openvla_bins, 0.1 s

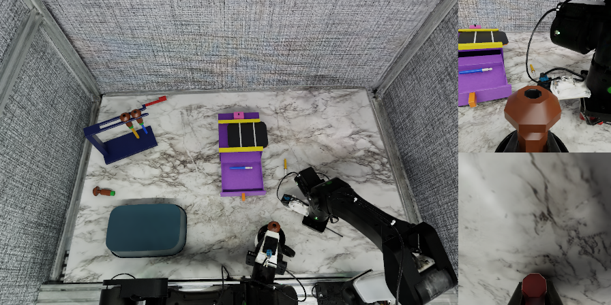R 280 224 889, 15 50 85, 49 -79 37, 16. L 119 228 754, 30 -72 63, 95 22 -20, 20. Camera 914, 0 -44 -90

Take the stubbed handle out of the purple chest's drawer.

128 128 128 128 128 128 78 118 123 128 129 128 129 0
